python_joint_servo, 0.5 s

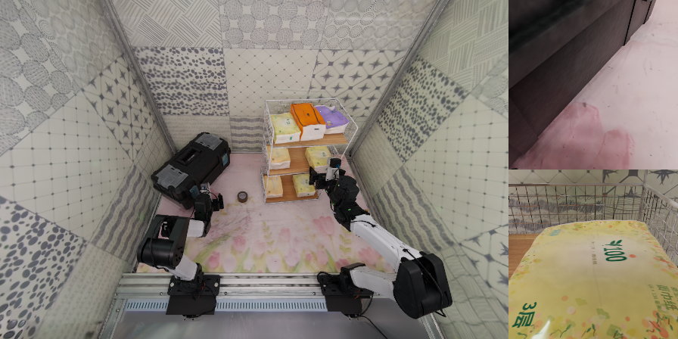R joints 14 68 40 22 8 0, 399 -227 267, 99 11 -13, 11 -99 0, 93. L joints -6 90 22 40 -10 -6, 378 289 62, 88 7 -47, 9 -100 3, 93. Camera -119 76 892, 63 -1 -77, 0 -100 1
right.servo_j([0.246, 1.191, 0.695, 0.380, 0.132, 0.006])
right.gripper.move(0.093)
left.servo_j([-0.113, 1.570, 0.382, 0.702, -0.173, -0.102])
left.gripper.move(0.093)

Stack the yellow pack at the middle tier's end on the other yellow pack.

right.servo_j([0.245, 1.205, 0.728, 0.385, 0.130, -0.001])
